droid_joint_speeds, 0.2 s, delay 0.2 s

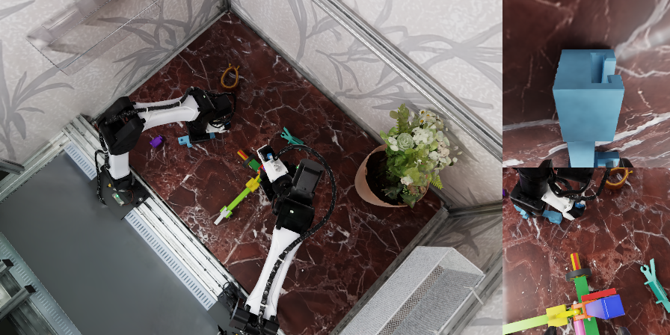R joints 24 100 102 -59 -34 -43, 351 -47 268, 19 70 -69, 97 -23 3, 36. L joints -14 113 77 -68 -5 16, 291 246 31, -22 13 -97, -51 -86 0, 40. Camera 179 -152 1166, 15 15 -98, 71 -70 0

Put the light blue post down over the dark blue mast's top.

[0.00, 0.00, 0.00, 0.00, 0.00, 0.00, 0.61, 0.00, 0.01, -0.04, 0.04, 0.00, 0.00, 0.56]
